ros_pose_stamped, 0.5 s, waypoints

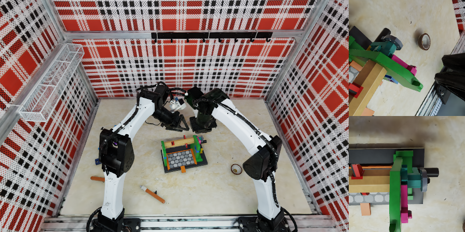R 347 -58 208, 16 2 -99, 19 -98 1, 14. L 362 19 206, -16 -74 -65, -41 -55 73, 42. Camera -121 64 886, 64 -1 -77, -1 -100 0
right_pose: {position: {x: 0.3466, y: -0.0578, z: 0.2080}, orientation: {x: -0.992, y: -0.096, z: -0.081, w: 0.001}}
right_gripper: {position: 0.0141}
left_pose: {position: {x: 0.3623, y: 0.0186, z: 0.2061}, orientation: {x: 0.880, y: -0.226, z: 0.016, w: 0.418}}
left_gripper: {position: 0.0422}

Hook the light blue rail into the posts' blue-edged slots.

right_pose: {position: {x: 0.3453, y: -0.0549, z: 0.2095}, orientation: {x: -0.992, y: -0.095, z: -0.079, w: 0.001}}
right_gripper: {position: 0.0138}
left_pose: {position: {x: 0.3870, y: 0.1295, z: 0.1754}, orientation: {x: 0.967, y: 0.001, z: 0.032, w: 0.253}}
left_gripper: {position: 0.0429}
